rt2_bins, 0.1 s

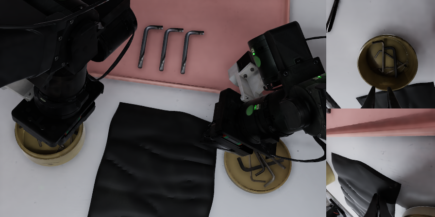R 288 -87 18, 9 57 -81, -16 -80 -58, 0. L 278 126 71, -2 16 -99, 83 -55 -11, 15. Camera 3 1 701, 44 -3 -90, -1 -100 3

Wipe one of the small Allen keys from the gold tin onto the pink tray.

0 128 128 128 128 128 128 255 130 132 119 126 128 128 209
